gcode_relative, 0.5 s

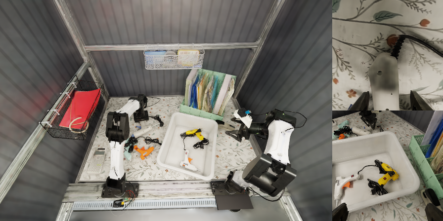R 240 -304 267, 49 69 -53, 82 -58 0, 93. L 456 220 35, 10 2 -99, 20 -98 0, 55. Camera -150 33 875, 64 0 -77, -2 -100 -2

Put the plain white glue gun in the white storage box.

T2 G91 G1 X-3.5 Y0.5 Z-5.7 A0.2 B0.8 C-0.2 S55.3
